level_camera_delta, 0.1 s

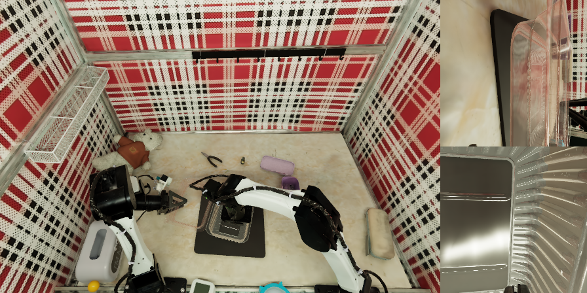R 50 838 370, 17 98 6, 97 -16 -21, 4. L -176 850 452, 91 39 17, 41 -91 -11, 47. Camera 899, -2 75 66, 100 3 0

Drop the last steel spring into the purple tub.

R500489507503500501498 L500500500500500500501
